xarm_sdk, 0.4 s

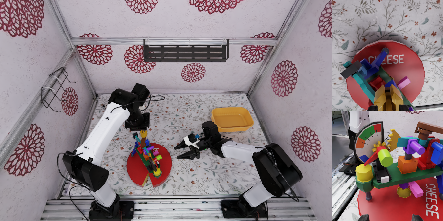R 212 -3 159, -27 95 -17, 96 27 0, 40. L 289 164 251, 17 -12 -98, -3 -99 12, 20. Camera -129 61 885, 64 -1 -77, -1 -100 0
right.set_servo_cartesian([211.8, -3.0, 159.4, 178.8, -80.3, 106.9])
right.set_gripper_position(394)
left.set_servo_cartesian([288.5, 164.1, 251.0, 173.0, -9.8, -0.8])
left.set_gripper_position(193)

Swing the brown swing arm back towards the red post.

right.set_servo_cartesian([211.7, -3.0, 159.5, 177.9, -80.3, 107.8])
right.set_gripper_position(389)
left.set_servo_cartesian([279.7, 190.9, 248.0, 168.6, -3.9, 32.6])
left.set_gripper_position(190)
